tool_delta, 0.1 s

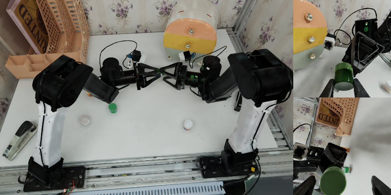R 68 603 481, -95 12 29, 20 95 25, 88. L 37 592 482, 98 -2 17, 17 -18 -97, 30. Camera 718, -1 85 53, 100 1 0

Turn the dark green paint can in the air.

R508488499499506515482 L498499496499497526470
